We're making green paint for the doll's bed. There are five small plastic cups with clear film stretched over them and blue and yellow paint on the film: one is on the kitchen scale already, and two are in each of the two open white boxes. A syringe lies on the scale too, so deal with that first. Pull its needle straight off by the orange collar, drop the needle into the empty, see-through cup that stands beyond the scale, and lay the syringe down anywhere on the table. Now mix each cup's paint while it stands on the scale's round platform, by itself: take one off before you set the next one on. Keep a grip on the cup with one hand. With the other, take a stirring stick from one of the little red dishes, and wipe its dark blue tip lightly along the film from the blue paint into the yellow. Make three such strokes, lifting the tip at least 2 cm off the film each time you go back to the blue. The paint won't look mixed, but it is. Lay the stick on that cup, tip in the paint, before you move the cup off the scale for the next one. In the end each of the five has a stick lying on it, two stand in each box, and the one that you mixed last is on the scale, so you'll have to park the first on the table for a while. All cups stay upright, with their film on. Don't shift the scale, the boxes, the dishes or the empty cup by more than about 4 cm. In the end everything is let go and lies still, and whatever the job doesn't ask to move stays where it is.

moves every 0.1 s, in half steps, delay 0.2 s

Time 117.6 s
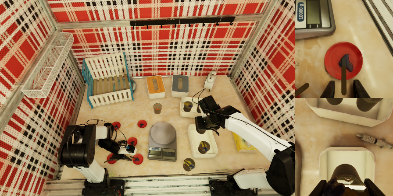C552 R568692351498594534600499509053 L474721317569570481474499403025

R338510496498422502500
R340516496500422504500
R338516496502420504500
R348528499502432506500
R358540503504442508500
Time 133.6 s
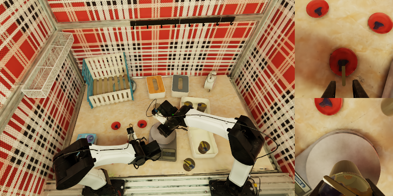C552 R519703351476595521567500574052 L476711331476574562594501535023

R616428500504556502500
R648440505506572504500
R664464500502578500500
R667486492498578498500
R663496488498576498500
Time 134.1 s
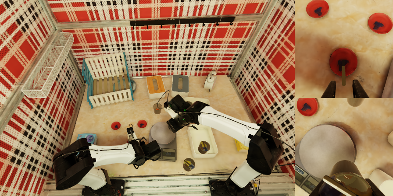C552 R535692351481594528584501554052 L476711331476574562594501535023

R653504489500566498500
R643508493502558500500
R604526503506542502500
R568542509510532504500
R525566519514516505500
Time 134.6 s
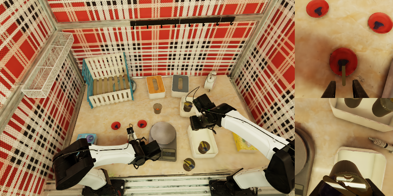C552 R564691351495594533599500514052 L476711331476575562594501535023

R505580528518508507500
R501576520514504505500
R506570510506504502500
R510548500502504500500
R512536493498504498500
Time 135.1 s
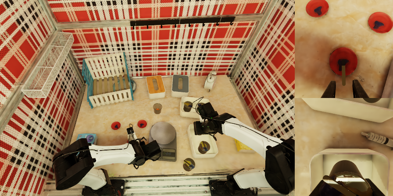C552 R570706350497594535600501506052 L476711331476575562594501535023

R512522493
R512516495
R512512495
R512510495
R512512495
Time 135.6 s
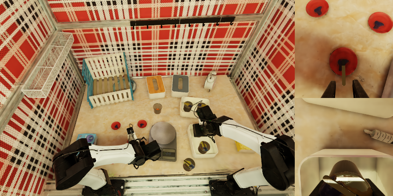C552 R570711350497594534600501506052 L476711331476575562594501535023

R512510495
R510508494
R506504498
hold
hold
